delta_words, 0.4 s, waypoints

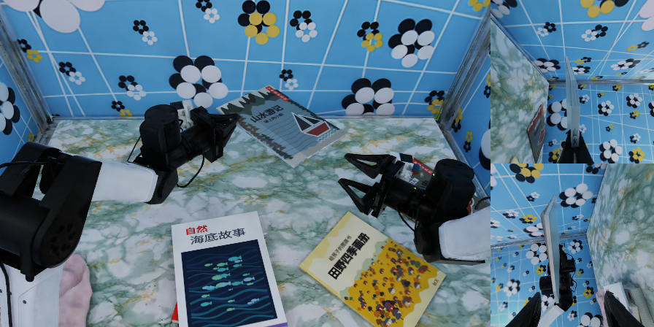R 207 554 498, -77 7 64, -3 99 -14, 61. L -22 517 611, 72 4 69, 4 -100 2, 4. Camera 716, 0 73 68, 100 0 0

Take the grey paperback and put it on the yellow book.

R right 5 up 8 near 3 tipaway 2 cw 2 tipleft 3 close 1 L right 11 down 22 near 8 tipnear 1 ccw 2 tipright 1 close 4
